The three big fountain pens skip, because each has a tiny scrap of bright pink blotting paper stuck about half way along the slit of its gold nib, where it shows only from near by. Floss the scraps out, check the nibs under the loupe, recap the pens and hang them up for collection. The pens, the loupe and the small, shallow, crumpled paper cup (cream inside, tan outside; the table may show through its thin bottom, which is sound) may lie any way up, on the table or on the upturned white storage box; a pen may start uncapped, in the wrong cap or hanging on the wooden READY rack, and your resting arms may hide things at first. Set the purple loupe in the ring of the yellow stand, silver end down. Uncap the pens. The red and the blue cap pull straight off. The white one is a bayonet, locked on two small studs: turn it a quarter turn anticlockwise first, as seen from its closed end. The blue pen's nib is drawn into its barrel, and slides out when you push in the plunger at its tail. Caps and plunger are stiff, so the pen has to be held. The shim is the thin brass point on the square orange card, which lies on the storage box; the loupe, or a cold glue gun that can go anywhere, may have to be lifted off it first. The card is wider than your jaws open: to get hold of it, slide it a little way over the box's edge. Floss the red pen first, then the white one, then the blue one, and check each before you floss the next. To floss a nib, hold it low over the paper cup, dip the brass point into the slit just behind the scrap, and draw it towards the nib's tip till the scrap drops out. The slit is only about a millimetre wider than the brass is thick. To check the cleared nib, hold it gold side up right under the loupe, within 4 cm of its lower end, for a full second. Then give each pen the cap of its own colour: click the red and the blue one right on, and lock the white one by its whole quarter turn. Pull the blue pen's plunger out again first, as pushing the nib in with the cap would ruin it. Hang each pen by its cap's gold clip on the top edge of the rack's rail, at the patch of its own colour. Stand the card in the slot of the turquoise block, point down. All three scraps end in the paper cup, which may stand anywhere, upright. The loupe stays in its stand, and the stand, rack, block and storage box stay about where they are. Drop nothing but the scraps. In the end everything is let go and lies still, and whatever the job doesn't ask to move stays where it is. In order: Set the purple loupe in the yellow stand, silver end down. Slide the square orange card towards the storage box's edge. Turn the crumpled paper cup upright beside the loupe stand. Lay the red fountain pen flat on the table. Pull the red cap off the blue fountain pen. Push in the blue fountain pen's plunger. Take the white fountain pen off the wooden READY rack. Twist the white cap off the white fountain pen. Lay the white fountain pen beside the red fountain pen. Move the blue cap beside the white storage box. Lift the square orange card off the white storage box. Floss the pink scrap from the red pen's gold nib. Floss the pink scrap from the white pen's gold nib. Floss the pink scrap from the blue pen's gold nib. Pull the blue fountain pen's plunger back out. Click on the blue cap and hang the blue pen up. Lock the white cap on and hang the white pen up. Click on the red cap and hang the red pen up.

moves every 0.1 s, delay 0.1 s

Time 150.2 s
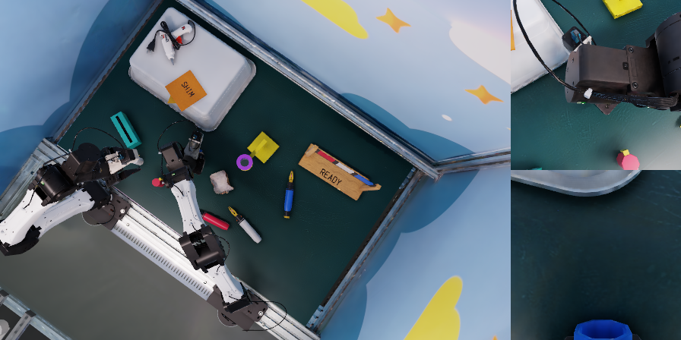C586 R449866295517588545593501463039 L413800280563573526538500407048

R502496502
R501496501
R501496500
R501496500
R501496499
R500496499
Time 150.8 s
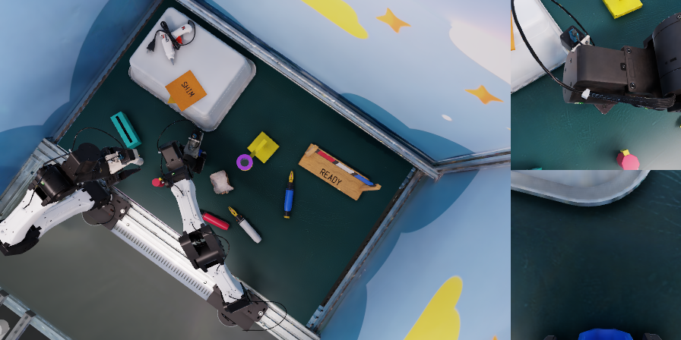C586 R449866296518587546593500463049 L413800280563573526538500407048

R500497499
R500497500
R500497501
R499497501
R499497501
R499497501
R500497501
R500497501
R500498500
R500498500
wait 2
R499498500
R499498500
R500498500
R500498500
R499494498
R498490495
R496480490
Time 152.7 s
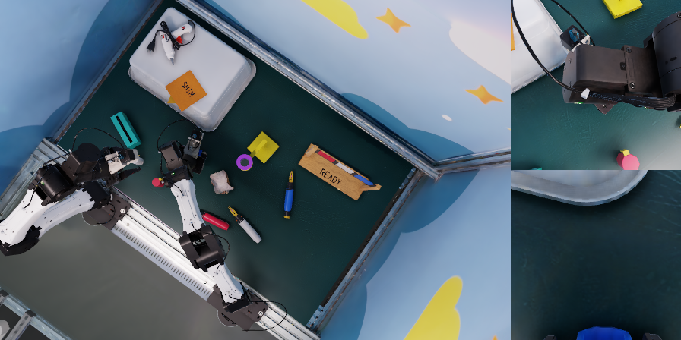C586 R449865295518587546593500463049 L413800280563573526538500407048

R494471485
R493467480
R493467478500498499500
R495472483501489495481
R497476490503481491481
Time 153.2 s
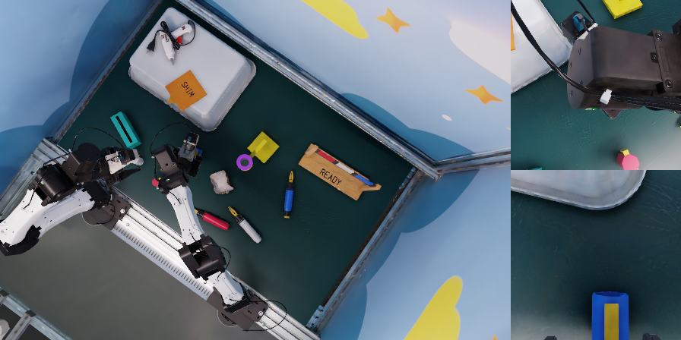C586 R446852291516586549594503465041 L413800280563573526538500407048

R497478502509468485489
R495476513515458480500
R492473522520453475500
R489467530524451472500
R487463534528452468500
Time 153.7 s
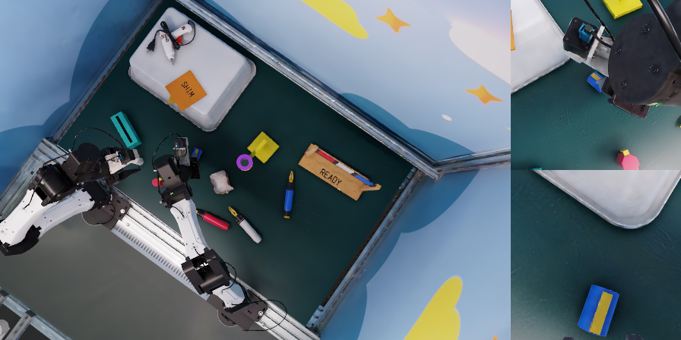C586 R446845292509576565598482508031 L413800280563573526538500407048

R488461534530454464500
R489459534533457460500
R489456533535460458500
R489454532537465455500
R489451530538469453500
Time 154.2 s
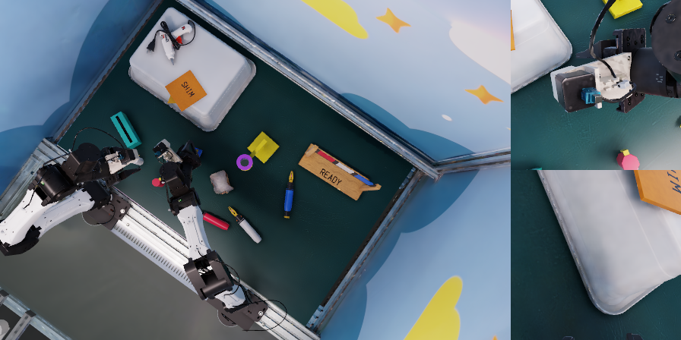C586 R444836302499549587565434538031 L413800280563573526538500407048

R489451529539474451500
R489459527539479450500
R491475521532485456500
R493488515525490463500
R495495509517493475500
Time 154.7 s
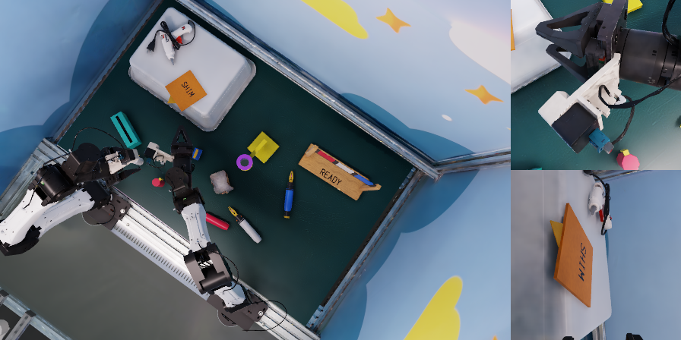C586 R442820310494515599518403516031 L413800280563573526538500407048

R496497505511495485500
R497501503507496492500
R497507502504497496500
R498510502502497497500
R498512502501497498500
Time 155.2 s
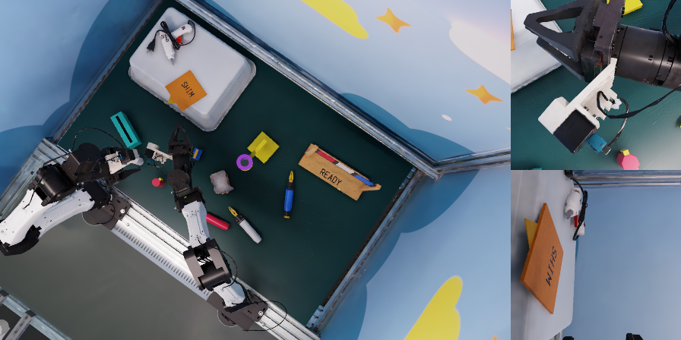C586 R441816312492504600502400504031 L413800280563573526538500407048

R498513502
R499510501
R499506499
hold
hold
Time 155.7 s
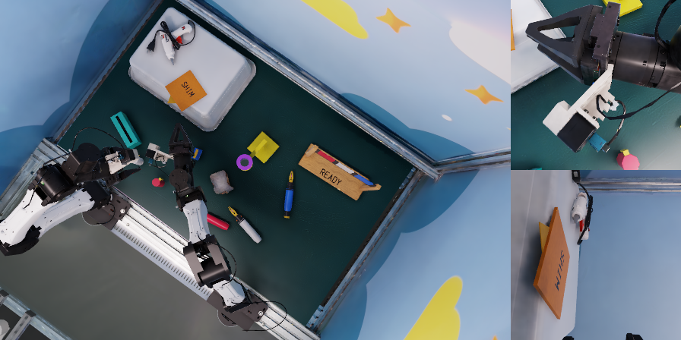C586 R440819312489504599500400504031 L413800280563573526538500407048

hold
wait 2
R500506503
R500512506
R499525512
R499535518
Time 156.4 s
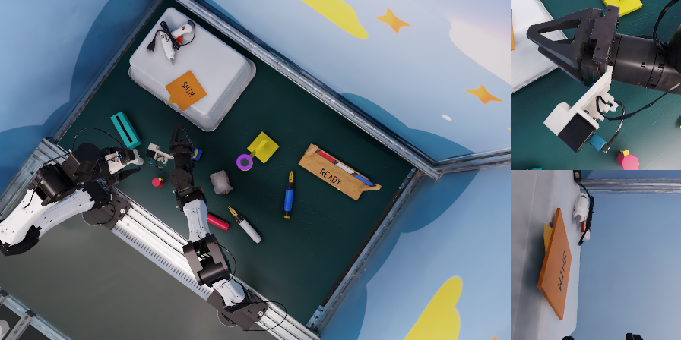C586 R440822313489504599500400504031 L413800280563573526538500407048

R498529521
R497518521
R496501525504500502500
R495491529505500502500
R495488531505500502500
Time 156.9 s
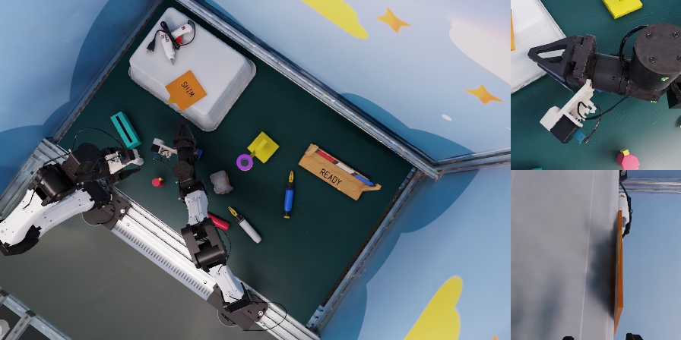C586 R440836320490507599499400507031 L413800280563573526538500407048

R496494530
R497501523
R497506518497499499500
R497506511497499499500
R498504508
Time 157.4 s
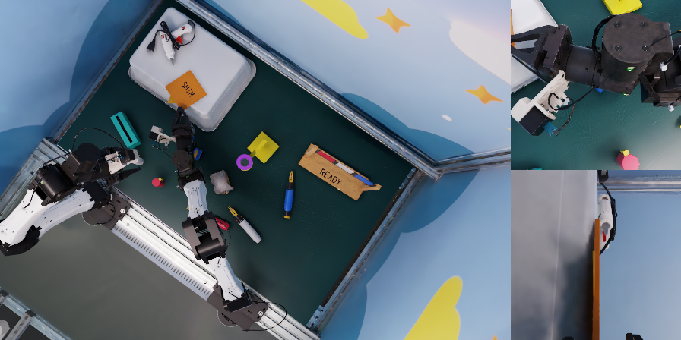C586 R439833329490502599501400502031 L413800280563573526538500407048

R498503505
R498502504
R499501504
R499500504
R499500504
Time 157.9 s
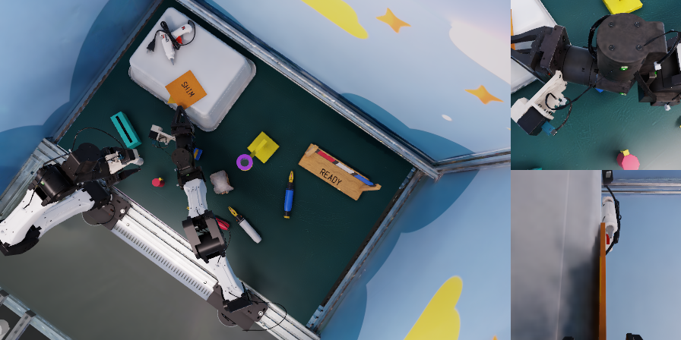C586 R438834330489503599500400503031 L413800280563573526538500407048

R500501502
R500502501499500500470
R500502500499500500470
R500501500499500500489
hold
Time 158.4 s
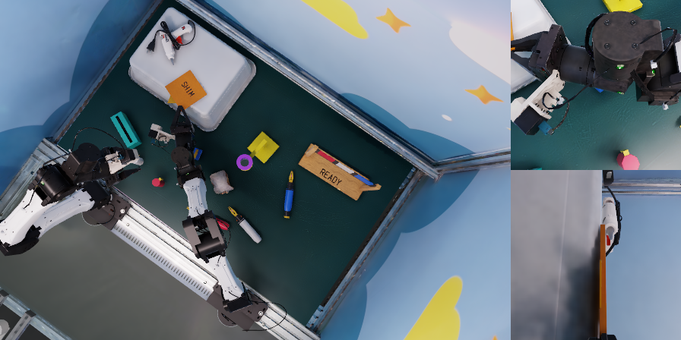C586 R438834331489504599500400504004 L413800280563573526538500407048

hold
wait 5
R500496498 L503492503497496494488
R500490497 L507484506493493489488
R501478494500501501497 L515466511485488476493
R502466490 L522451514479485466500
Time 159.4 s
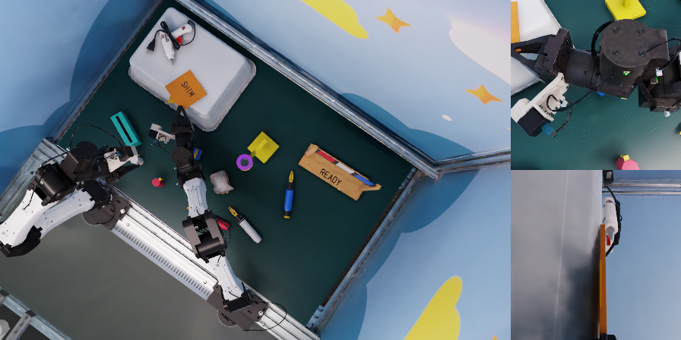C586 R438834331489504599500400504004 L413797282566570528543496410038

R504456485501501512497 L528440516473485459500
R506446481503502523497 L532434514471488456500
R509439479507503539497 L533431514469493456500
R512434478509504551497 L533429514469497457500
R514432476511504560497 L531427514470501460500
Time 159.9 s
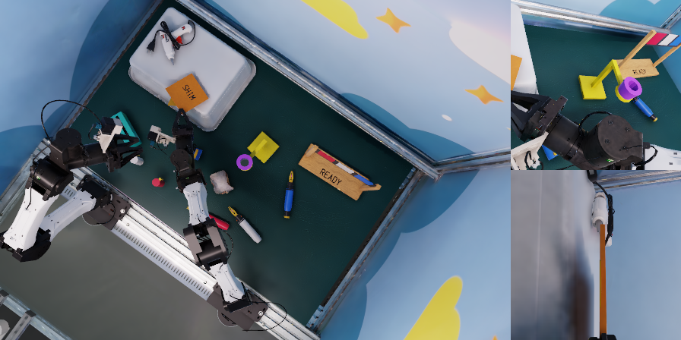C586 R440827326490508599519402510004 L422778290586543528548449429038

R515429475514504565497 L530425514471505462500
R516426474516503568497 L526429512474507467500
R517424474517502569497 L523434510477509471500
R519421472518500574497 L515450503484508479500
R520419469520498579497 L508463498491507485500
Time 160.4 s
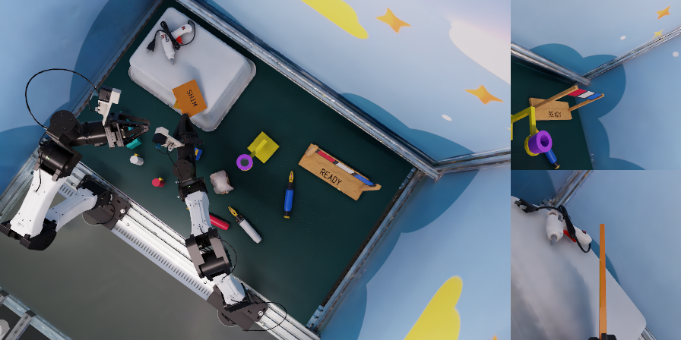C586 R446815320495499600579439504004 L434756300598514517520414454038

R520421468521496578497 L502477495495505491500
R520424468521495575497 L500486496498503495500
R519428468521493572497 L500491497499502497500
R519432468521492570497 L501494498
R519434468522490569497 L501495498
